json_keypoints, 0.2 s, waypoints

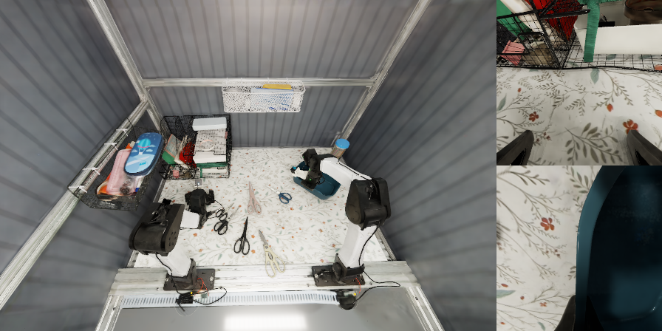R 395 -272 57, 9 -11 -99, 71 -69 14, 4. L 391 322 33, 84 26 -47, 21 -96 -17, 90. Camera -51 59 798, 63 -1 -77, -2 -100 -1
{"right": {"points": [383.6, -259.3, 176.0, 385.9, -263.8, 55.5, 403.3, -280.5, 58.9]}, "left": {"points": [289.8, 290.7, 89.9, 402.2, 269.3, 24.1, 379.3, 375.3, 42.3]}}

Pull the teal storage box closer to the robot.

{"right": {"points": [345.7, -256.4, 211.9, 352.3, -261.0, 91.8, 368.1, -273.0, 94.7]}}
